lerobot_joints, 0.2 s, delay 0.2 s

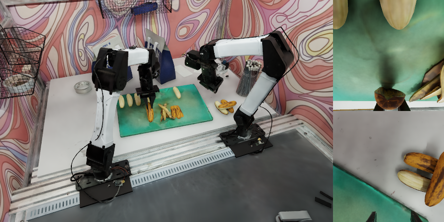R joints 32 79 58 -70 25 99, 220 -253 115, 20 -36 -91, -92 -39 -5, 39. L joints -41 121 100 -79 8 -36, 258 51 65, -24 2 -97, -7 -100 0, 16. Camera -475 210 709, 70 -23 -67, -32 -95 -1
{"right_j1.pos": 31.6, "right_j2.pos": 78.6, "right_j3.pos": 58.0, "right_j4.pos": -70.4, "right_j5.pos": 24.6, "right_j6.pos": 99.2, "right_grip.pos": 41, "left_j1.pos": -40.9, "left_j2.pos": 121.5, "left_j3.pos": 99.5, "left_j4.pos": -79.2, "left_j5.pos": 7.7, "left_j6.pos": -35.6, "left_grip.pos": 18}

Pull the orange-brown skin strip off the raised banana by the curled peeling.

{"right_j1.pos": 27.5, "right_j2.pos": 74.8, "right_j3.pos": 56.0, "right_j4.pos": -78.8, "right_j5.pos": 23.6, "right_j6.pos": 108.3, "right_grip.pos": 43, "left_j1.pos": -40.9, "left_j2.pos": 121.5, "left_j3.pos": 99.6, "left_j4.pos": -79.2, "left_j5.pos": 7.7, "left_j6.pos": -35.6, "left_grip.pos": 16}
